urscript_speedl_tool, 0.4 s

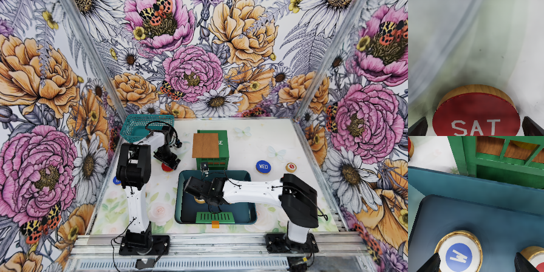R -1 787 356, -10 80 59, 98 0 18, 72. L -210 866 520, -1 100 0, 82 0 -57, 93. Camera 886, -1 77 64, 100 2 0

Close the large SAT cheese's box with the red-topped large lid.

speedl(in_tool([0.030, 0.122, 0.014, -0.01, -0.20, 0.01]), a=5) # right
rq_move(61) # right
speedl(in_tool([-0.002, 0.000, 0.001, 0.00, 0.00, 0.00]), a=5) # left
rq_move(0) # left
